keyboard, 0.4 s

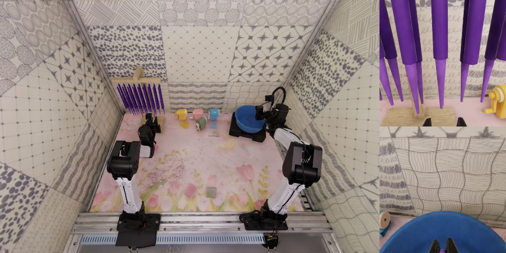R 415 651 685, -18 25 95, 98 1 18, 8. L -222 718 652, 3 1 100, 100 1 -3, 22. Camera 881, 0 77 63, 100 0 0

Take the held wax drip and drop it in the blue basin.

R> x8 L> f1
